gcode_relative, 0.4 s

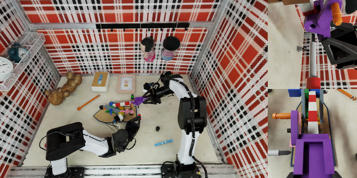R 372 -132 170, -4 82 -56, 100 5 0, 40. L 252 -91 150, 85 -52 -10, 1 -17 99, 15. Camera -133 -64 879, 64 0 -77, -1 -100 -1

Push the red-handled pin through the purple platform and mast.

T1 G91 G1 X0.0 Y0.0 Z0.0 A0.0 B0.0 C0.0 S0.0
T2 G91 G1 X6.6 Y2.9 Z-0.9 A0.0 B0.0 C-0.7 S0.0
